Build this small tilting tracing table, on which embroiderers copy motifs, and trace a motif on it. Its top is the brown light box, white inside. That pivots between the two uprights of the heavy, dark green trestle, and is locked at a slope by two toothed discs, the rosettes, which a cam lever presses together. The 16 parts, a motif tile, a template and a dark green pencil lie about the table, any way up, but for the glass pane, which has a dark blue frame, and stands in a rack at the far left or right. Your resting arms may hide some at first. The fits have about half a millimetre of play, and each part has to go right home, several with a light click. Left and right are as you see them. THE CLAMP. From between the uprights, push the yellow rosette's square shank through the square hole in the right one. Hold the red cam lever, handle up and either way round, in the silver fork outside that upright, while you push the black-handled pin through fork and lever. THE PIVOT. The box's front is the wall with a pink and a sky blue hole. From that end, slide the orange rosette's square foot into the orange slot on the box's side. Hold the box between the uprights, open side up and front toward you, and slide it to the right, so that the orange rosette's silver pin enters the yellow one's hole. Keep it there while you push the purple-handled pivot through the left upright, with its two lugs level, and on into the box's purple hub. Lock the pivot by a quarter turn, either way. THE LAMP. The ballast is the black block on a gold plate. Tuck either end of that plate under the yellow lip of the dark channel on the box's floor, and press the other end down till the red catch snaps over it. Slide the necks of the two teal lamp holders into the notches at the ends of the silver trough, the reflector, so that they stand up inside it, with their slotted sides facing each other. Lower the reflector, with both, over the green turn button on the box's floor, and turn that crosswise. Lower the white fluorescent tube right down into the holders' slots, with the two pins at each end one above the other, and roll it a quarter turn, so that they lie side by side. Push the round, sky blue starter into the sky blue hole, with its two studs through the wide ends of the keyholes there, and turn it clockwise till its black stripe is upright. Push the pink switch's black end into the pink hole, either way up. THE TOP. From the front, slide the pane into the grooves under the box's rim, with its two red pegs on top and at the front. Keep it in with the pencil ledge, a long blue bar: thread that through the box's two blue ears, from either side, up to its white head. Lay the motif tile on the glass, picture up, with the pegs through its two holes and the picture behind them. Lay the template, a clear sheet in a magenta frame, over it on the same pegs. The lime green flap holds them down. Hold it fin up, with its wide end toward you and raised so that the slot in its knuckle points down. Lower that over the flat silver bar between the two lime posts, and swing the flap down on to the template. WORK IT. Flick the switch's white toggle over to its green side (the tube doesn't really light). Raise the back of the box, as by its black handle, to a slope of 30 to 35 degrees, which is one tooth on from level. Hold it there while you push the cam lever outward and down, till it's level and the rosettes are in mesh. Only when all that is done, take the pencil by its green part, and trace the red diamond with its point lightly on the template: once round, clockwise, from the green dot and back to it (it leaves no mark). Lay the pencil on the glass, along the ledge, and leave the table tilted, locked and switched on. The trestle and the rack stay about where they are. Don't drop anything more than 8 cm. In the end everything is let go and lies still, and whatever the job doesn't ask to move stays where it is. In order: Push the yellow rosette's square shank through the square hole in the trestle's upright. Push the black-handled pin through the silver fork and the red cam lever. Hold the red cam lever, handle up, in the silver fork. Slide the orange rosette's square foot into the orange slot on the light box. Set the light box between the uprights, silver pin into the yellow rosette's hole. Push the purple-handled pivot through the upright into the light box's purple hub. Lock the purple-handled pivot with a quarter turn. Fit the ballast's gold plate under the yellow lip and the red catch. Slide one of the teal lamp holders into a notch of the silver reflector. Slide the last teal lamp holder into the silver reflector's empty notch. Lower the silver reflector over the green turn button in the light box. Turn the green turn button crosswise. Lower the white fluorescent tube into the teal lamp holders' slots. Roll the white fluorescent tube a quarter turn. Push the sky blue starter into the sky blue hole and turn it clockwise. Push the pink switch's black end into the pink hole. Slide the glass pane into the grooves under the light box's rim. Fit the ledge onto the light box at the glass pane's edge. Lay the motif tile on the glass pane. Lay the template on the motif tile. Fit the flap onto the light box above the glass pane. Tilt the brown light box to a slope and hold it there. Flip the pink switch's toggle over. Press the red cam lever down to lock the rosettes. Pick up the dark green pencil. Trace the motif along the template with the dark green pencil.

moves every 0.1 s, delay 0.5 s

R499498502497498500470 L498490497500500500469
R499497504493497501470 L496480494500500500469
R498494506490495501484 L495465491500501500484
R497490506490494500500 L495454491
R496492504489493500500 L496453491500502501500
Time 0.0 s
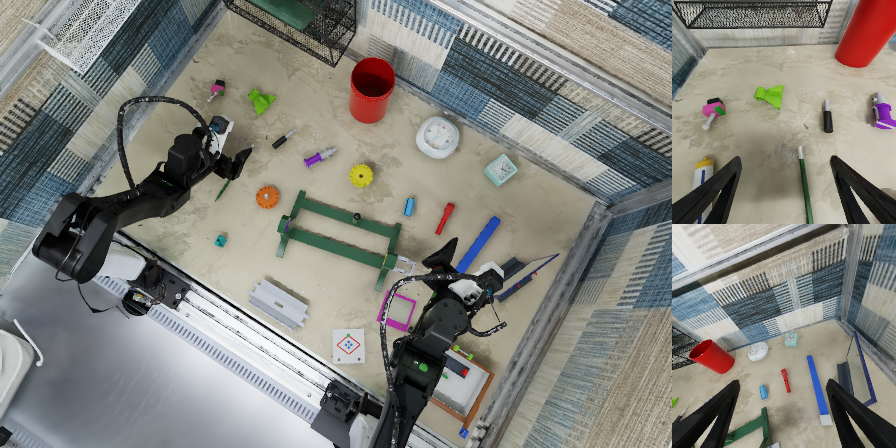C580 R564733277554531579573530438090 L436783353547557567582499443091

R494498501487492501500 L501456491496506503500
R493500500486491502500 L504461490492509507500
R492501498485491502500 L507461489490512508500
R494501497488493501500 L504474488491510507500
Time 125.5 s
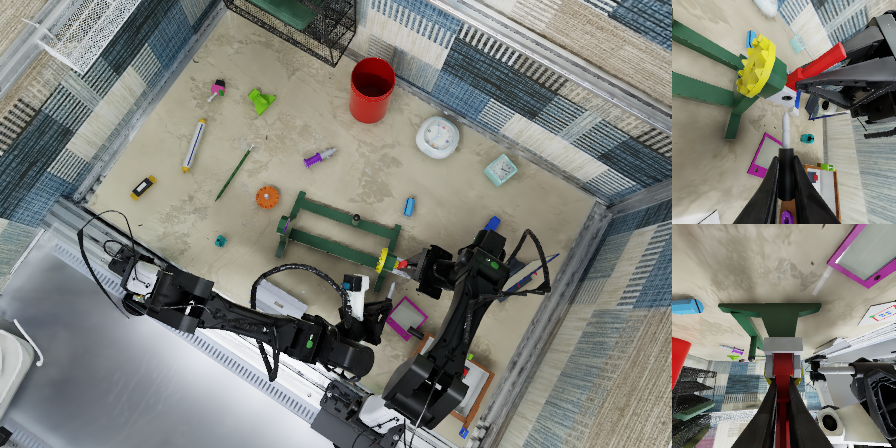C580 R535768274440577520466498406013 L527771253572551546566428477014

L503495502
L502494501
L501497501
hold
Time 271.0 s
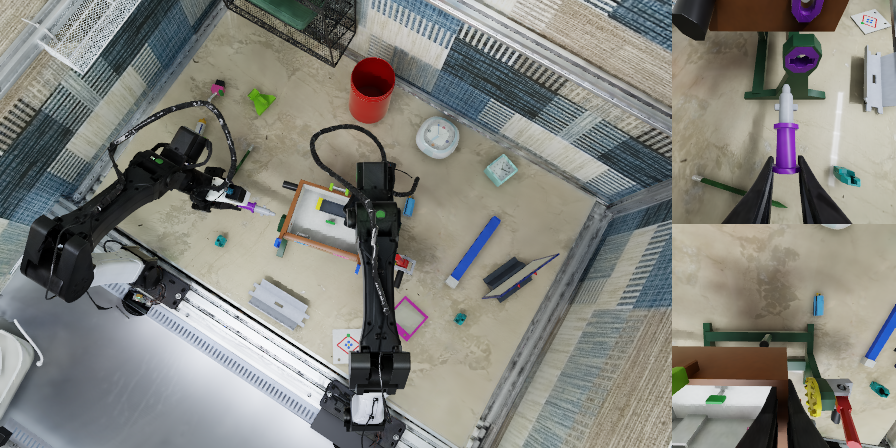C580 R518760299509598520595498468009 L444776310563575482470502405024

L500495487495500497490
L499495487495500497490
L499496488495500497490
L499498491496500498490
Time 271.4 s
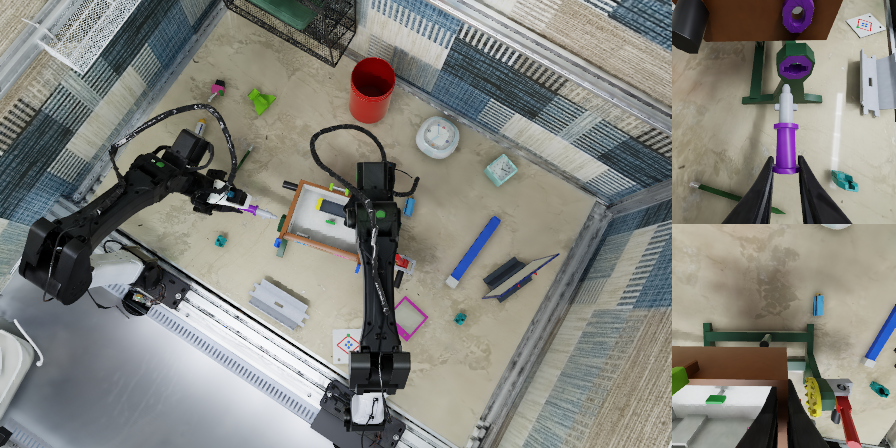C580 R518760299509598520595498468009 L444775309564575481469502405024

L499500494497500500490
L499501497
hold
hold
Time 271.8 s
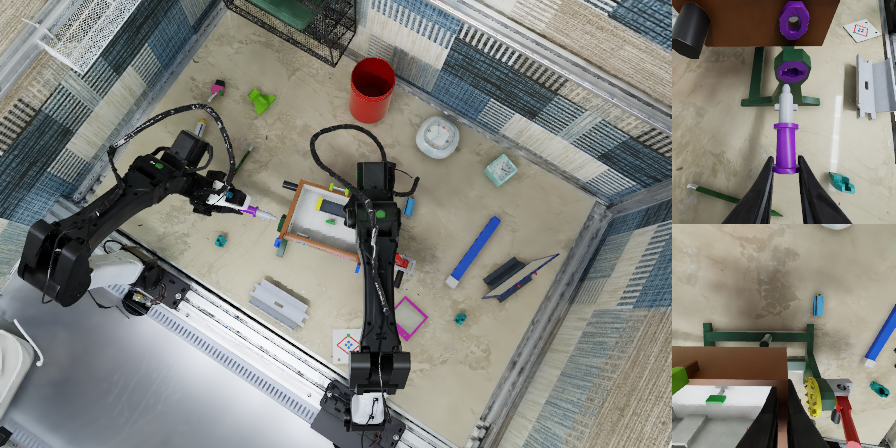C580 R518760299509598520595498468009 L445774308565573480469501405024

hold
hold
hold
hold
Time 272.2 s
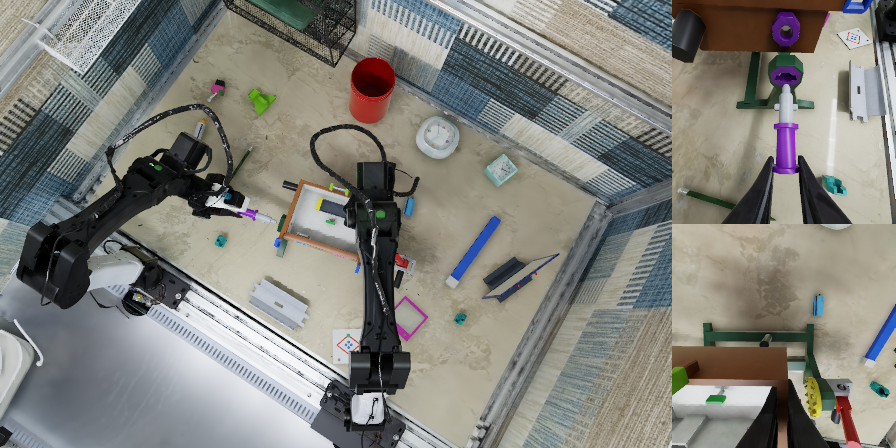C580 R518760299509598520595498468009 L445774306566572478470498405024

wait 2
R500506501501500501493
R500511503
R500517503
R501523501500500502493
R501520500
R501518500
R500516501499500500493
R499516500
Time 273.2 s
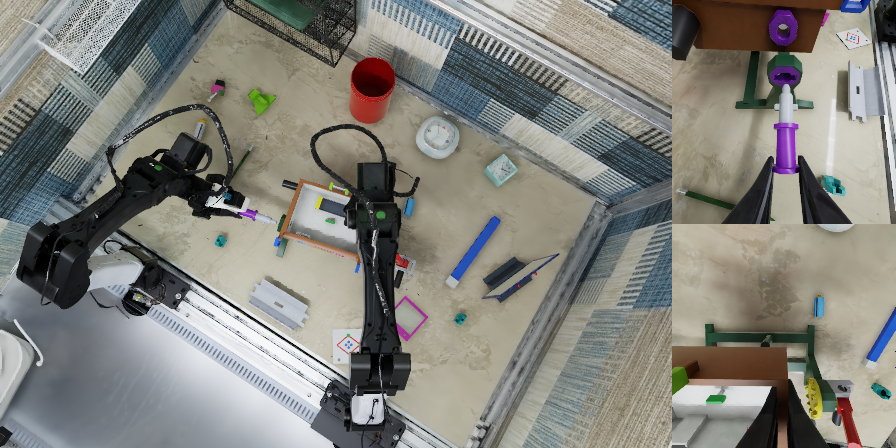C580 R518760300508597522595499468009 L445774306566572477469498405024

R499517499
R499519499
R499519497
R499517497
